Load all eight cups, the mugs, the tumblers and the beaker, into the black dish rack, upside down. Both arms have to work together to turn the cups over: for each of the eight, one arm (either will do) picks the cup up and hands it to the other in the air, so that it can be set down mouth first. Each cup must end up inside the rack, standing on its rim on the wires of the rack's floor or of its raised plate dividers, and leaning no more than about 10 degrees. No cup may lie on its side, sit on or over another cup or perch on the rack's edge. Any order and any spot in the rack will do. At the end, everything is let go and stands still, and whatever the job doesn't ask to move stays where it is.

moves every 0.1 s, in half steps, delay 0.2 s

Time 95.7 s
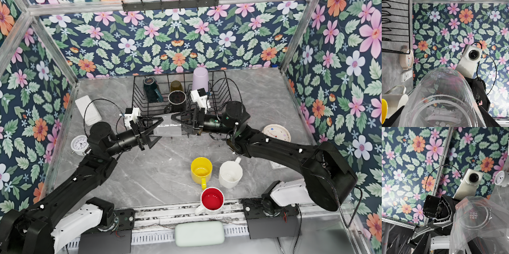C558 R485639345401493510496597526036 L474651345588503547503400500072

R551594510494510463500 L454530529501490532490
R524632494503510437500 L462526562509488557490
R512666480514510415500 L464518590516488577490
R517682455527498397500 L462518597522494598490
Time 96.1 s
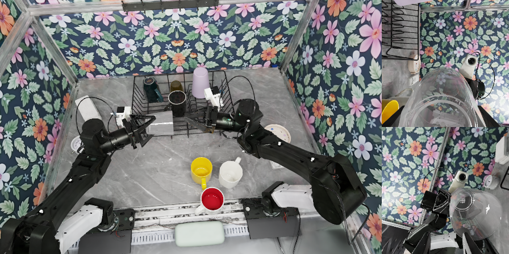C558 R495642347401500515504596529036 L467652349585510551512401500072

R527676435538486386500 L456528589523502610490
R559660417548468383500 L450546567519516618490
R583648403550454381500 L447558549515528623490
R614630397547440384500 L442580527509544623490
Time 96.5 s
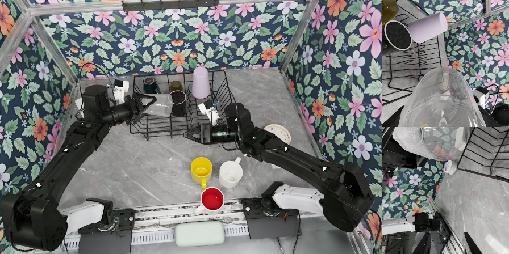C558 R495662340409539516542579544036 L463647367573536558552415487072

R632616394543428385500 L441592510503556621490
R651594399539420391500 L440598493497570615490
R661576400534414395500 L438596483490578609490
R662552411527414406500 L447586487488578594490
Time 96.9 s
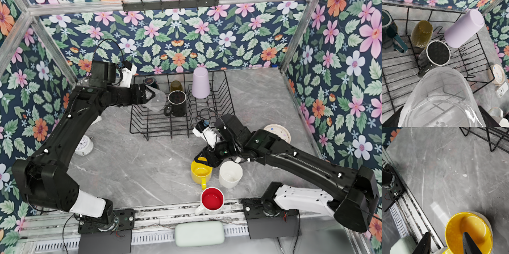C558 R507676325435576510554537576036 L456652379552567553585458469072

R658534420521414412500 L456578494487576582490
R622520443515434433500 L476584525492560558490
R591514459508452450500 L495592555495542538490
R554512478502474469500 L509608571494524521490
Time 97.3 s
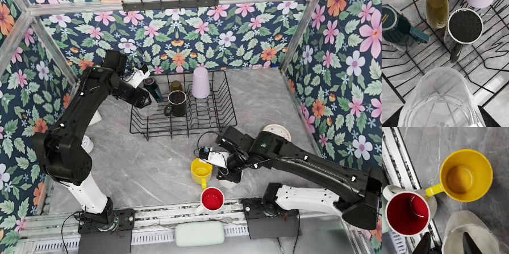C558 R525681313466594505525504597036 L450662385532587538580496440072

R530508488497488482500 L520614583495514509490
R519508491496496486500 L518594561495508505490
R517508490495500488500 L512570537493504502490
R518510488493502488500 L507530512
